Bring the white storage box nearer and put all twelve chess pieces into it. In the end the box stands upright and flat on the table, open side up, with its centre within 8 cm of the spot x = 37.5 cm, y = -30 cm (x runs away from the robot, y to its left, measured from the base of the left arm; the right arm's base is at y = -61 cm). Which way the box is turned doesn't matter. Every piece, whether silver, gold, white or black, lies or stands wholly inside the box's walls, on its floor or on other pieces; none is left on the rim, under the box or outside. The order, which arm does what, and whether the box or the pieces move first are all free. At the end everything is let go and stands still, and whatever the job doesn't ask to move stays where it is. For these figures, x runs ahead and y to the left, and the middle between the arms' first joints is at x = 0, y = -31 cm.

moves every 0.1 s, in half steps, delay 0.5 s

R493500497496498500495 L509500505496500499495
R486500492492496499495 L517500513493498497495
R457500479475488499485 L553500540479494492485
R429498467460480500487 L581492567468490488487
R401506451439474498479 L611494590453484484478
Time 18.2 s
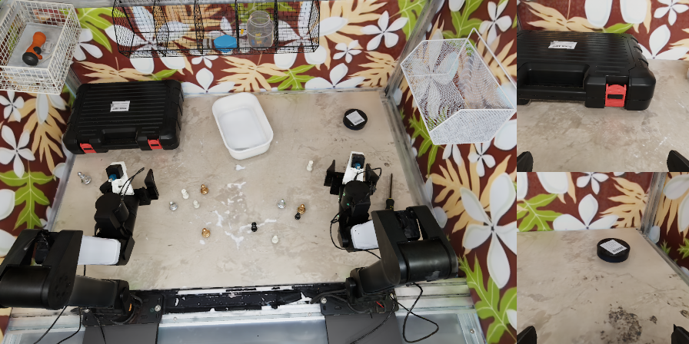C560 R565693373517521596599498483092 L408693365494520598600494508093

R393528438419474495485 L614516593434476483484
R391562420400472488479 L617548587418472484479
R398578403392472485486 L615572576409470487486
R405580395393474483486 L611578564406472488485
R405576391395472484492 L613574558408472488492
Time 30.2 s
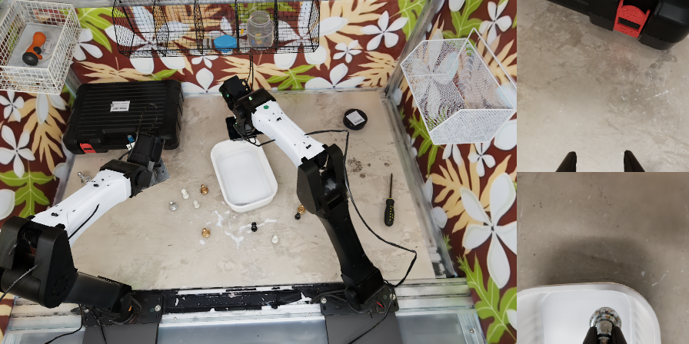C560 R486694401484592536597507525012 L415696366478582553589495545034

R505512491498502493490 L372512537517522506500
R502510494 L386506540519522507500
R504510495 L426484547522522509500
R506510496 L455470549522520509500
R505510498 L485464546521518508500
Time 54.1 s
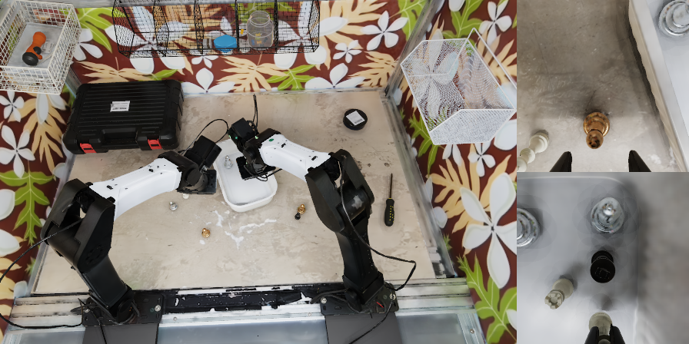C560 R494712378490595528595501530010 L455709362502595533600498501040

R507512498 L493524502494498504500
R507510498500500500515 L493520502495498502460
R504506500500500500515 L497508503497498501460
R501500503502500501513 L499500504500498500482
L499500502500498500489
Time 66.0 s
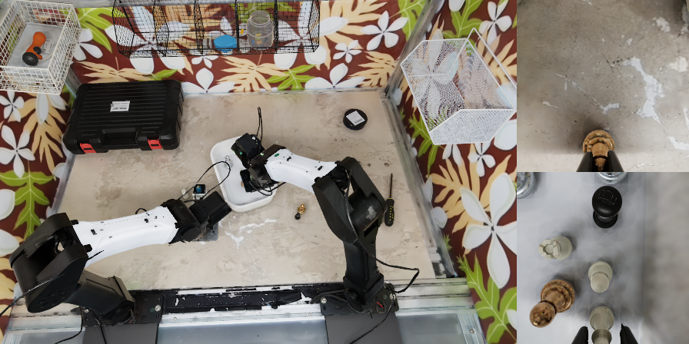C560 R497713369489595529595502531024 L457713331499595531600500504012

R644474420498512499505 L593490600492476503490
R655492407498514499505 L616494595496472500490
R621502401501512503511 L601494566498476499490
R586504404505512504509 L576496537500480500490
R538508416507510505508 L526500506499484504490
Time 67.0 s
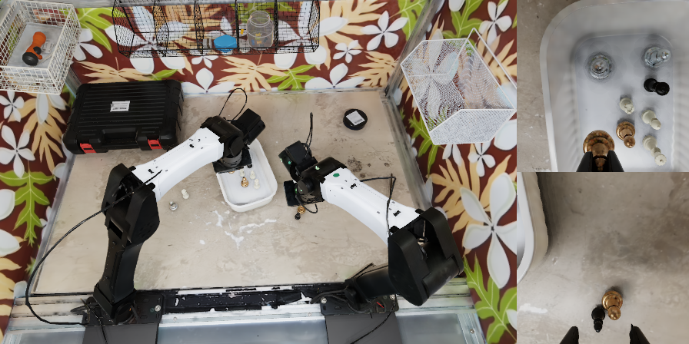C560 R528700349495595529599501517037 L477696373493595531595497530012

R497486503507502505500 L500494496
R497484503507502503500 L500494496
R497484503507500503500 L500494496
R497484503506500502500 L499496497
R497488501 L500496500
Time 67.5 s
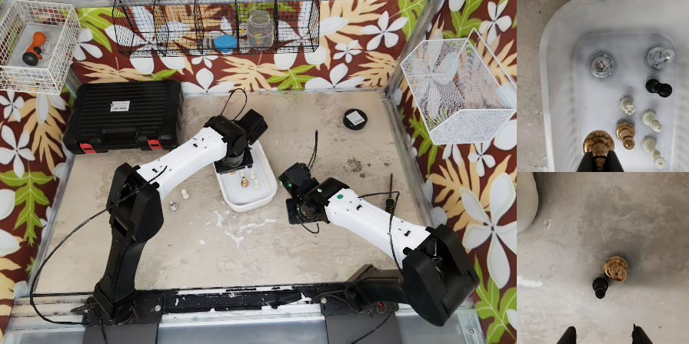C560 R529703340495595529599501512040 L477696372492595530594498533012

R497494501 L500496500
R497496501 L500496500
R499496502
R499496502
hold
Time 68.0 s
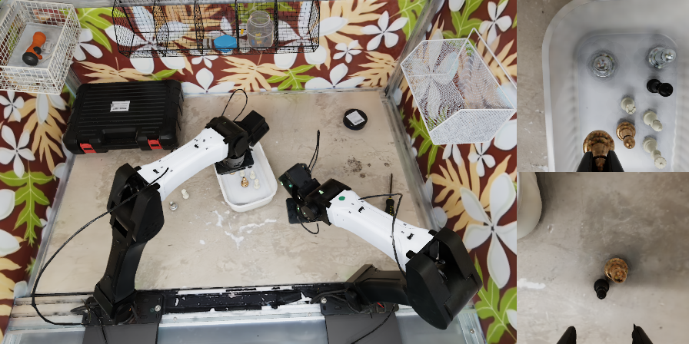C560 R529702340494595532599502511040 L477696372490595531594499534012

L502496501
hold
hold
hold
hold
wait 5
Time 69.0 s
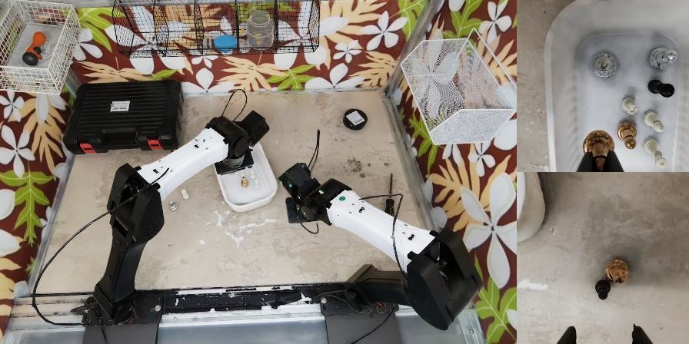C560 R528701341494594533599502512040 L477696372490595531594499534012

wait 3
L502510501
L500522500
R499518502 L501548498
R498536506 L499572497
R496562511 L500580500
R497586514 L505578504
R497582514 L508566507
R493566519 L506558507
R491538518505498504500 L506544507
R491524512505498504500 L501538503
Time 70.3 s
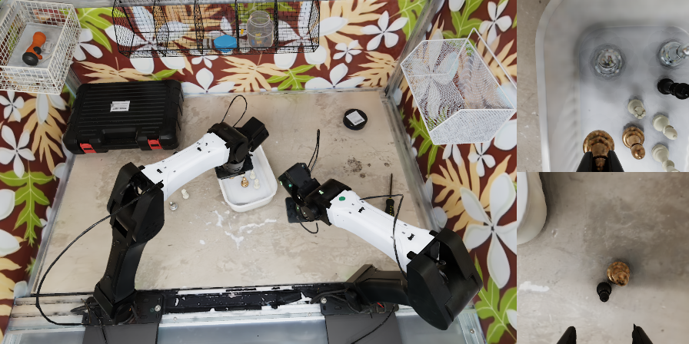C560 R528703341494594533599503512040 L476703371489595530594501534012

R497518503 L498534499
R501518498 L495536496
R505520493 L494536493494500504490
R505518493 L492536493494498504490
R505516493496498499461 L494530493494498504514
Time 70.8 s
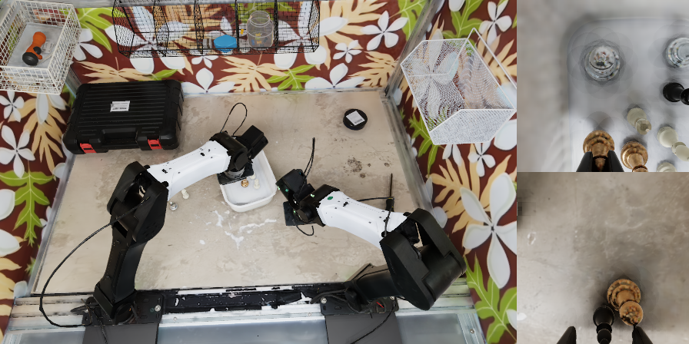C560 R527713343495594532599502511040 L477709372491594532594497534012

R501510496498498499461 L495520496497500503513
R499506497498498499483 L498506499498500499511
R500504496498498499492
R500504496497500501492
R501504496497500501492
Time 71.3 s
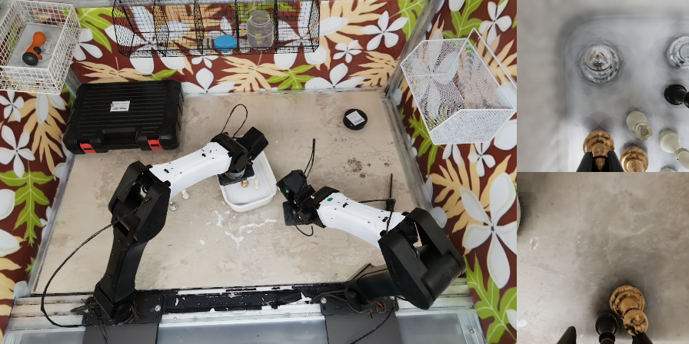C560 R527715344494594534599502511028 L477712372491594532594498534012

R500486496 L500480500
R500468496 L500462500
R500434496 L503428499
R498398499 L504394501
R488376515503496503492 L498384499
R486380520502494501492 L485388490
R468420528497488497492 L436416467
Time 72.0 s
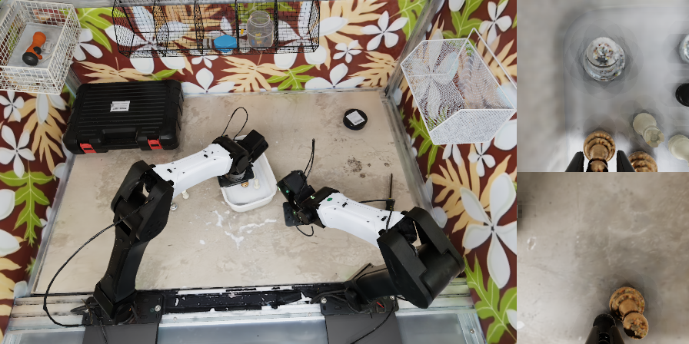C560 R527715344494594533599502512009 L477714371490595531594499534024

R448452536493484495492 L395436449
R405480547491480495492 L348454432501500498505
R373488552495476496492 L333462432506500496505
R349488549500476500492 L354470434509504493512
R346490544501480503492 L379478435510508491509
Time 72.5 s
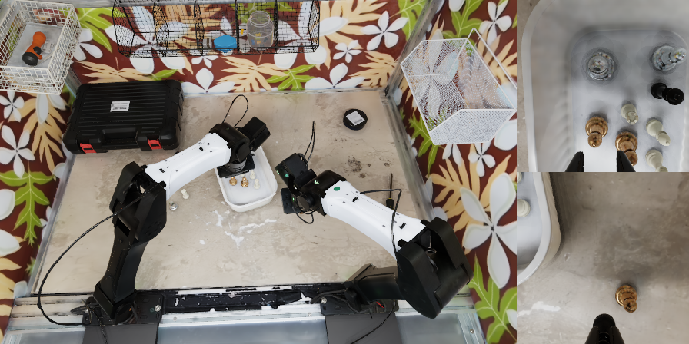C560 R524698348491593535599504514009 L477701372490595531594499534024

R391496529501488503492 L420498446510510491508
R432498517 L446520451509510493500
R473494505 L476528474507508494500
R486484503 L494528489507506494500
R489480502 L505508508509506493500
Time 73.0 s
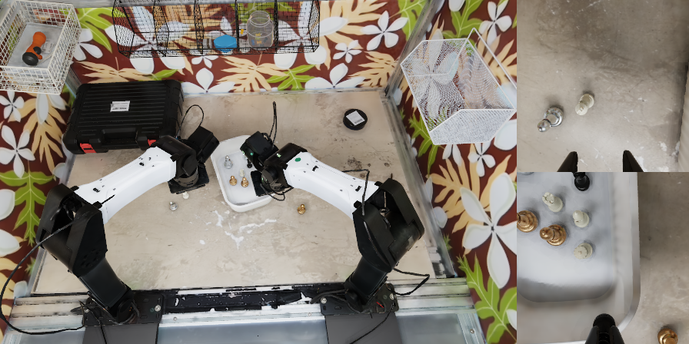C560 R502697359490595531596502527009 L445697355486595526592503538034

R491480501 L506494511509504493500
R491480501 L506486511509502493500
R491480501 L505484508508502495500
R492484499 L504484506506502496500
R496490499 L502486505506502496500
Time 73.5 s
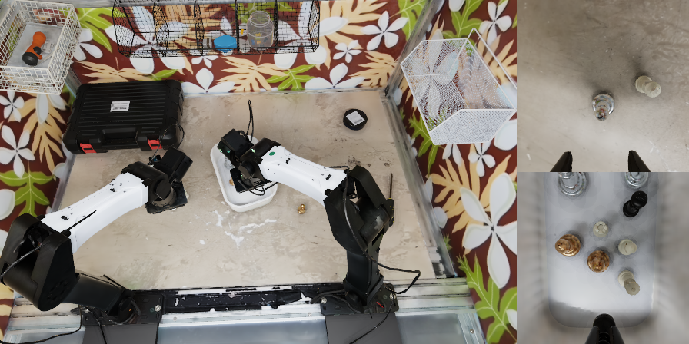C560 R491699362489595530595501532009 L434703345487596526593503536039

R501496498 L503488503504502495500
L501492503
hold
hold
hold
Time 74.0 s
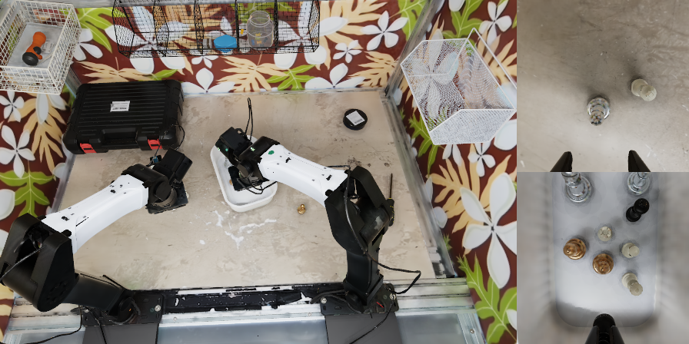C560 R490697363488594530595503531009 L434703346489595529594500535039

hold
R501510503
R499522502
R499548502 L494516504
R502574501 L488530508
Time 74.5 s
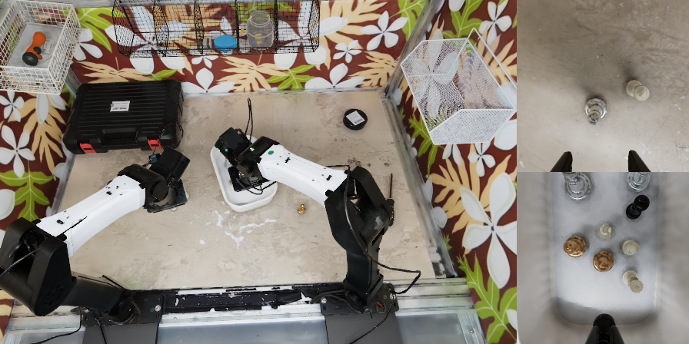C560 R490697362488595530595502531009 L435702347491595531594498534039

R503592499 L485550516
R499594502 L487564523
R495574507 L494564526
R495556509 L500554523
R495534509505502504492 L505530521
R498522506 L507516515
R501518503 L505510510
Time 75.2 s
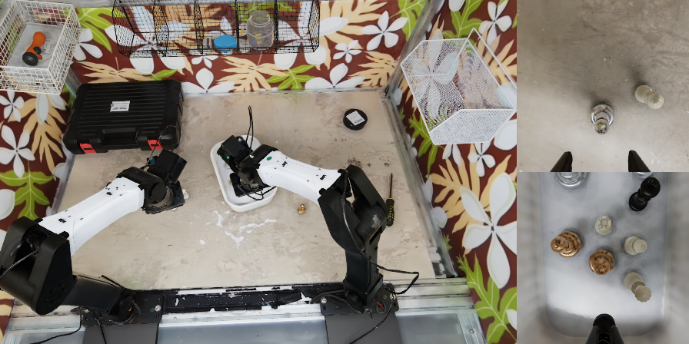C560 R491706361489595529595502531009 L432706347491595530594498535039

R503518499 L503510503
R505520498 L502512501
R506520496 L501512498
R506518496499500497516 L501510498497500503461
R503512497499500497516 L501504498499500502461
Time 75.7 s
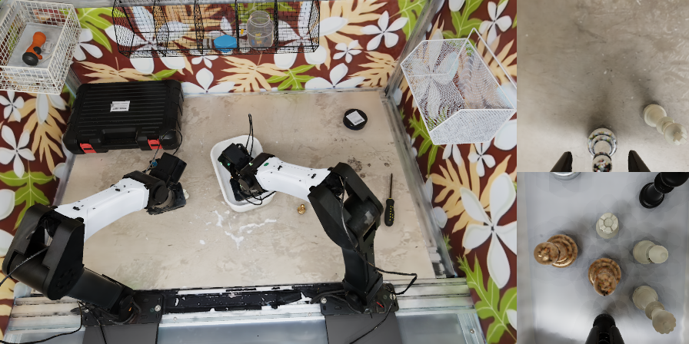C560 R490713363487594531595503530009 L432713350491595531594497534039

R500504500500500500513 L500502500499500502483
L498500499499500502490
L498500499499500502490
L500500500499500502490
R501482498 L500482500
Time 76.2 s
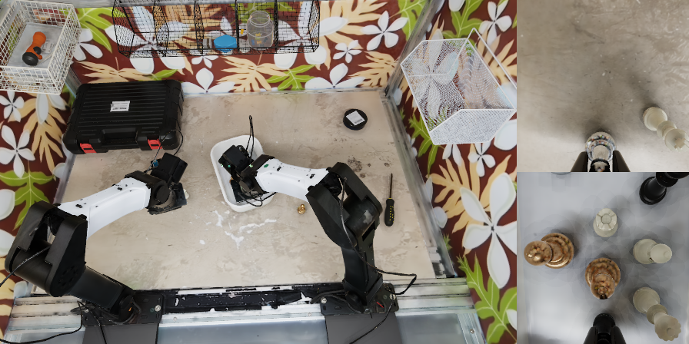C560 R490715362488594531595502530017 L432714350491595531594498534015

R501464498 L498464499
R503430497 L513428505
R503394499 L528394511
R522372493 L569374520
R546364481 L595372519
R597400460 L616408516499494502490
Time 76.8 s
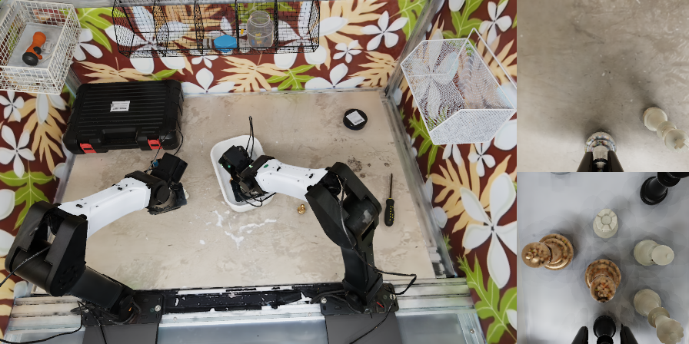C560 R490715362488594531595502530024 L432714350491595530594498534011

R630436445 L620450511494490504490
R660476433495498496511 L618484511491488507490
R659492430494494498511 L617494513493486506490
R635510438497492501511 L607502517498486506490
R615524445499488504506 L594510517500488504490
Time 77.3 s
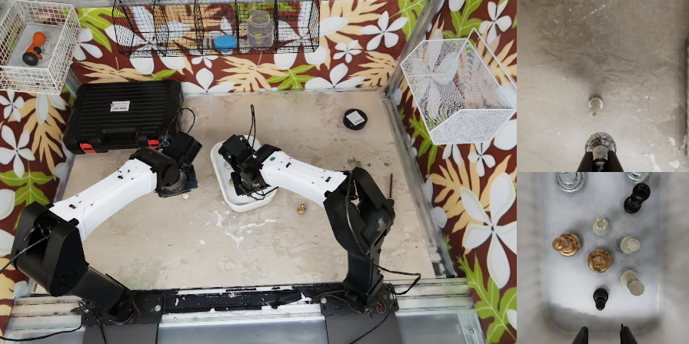C560 R493700361487594532595503530024 L446694356494594534595495530011

R569530464499488504500 L557518509500488504490
R532528482502486505500 L528520504500490504490
R500508500505486508500 L502508501503490503490
R490496505505488508500 L497496503504492501490
R486484508507492509500 L499490504504494500490
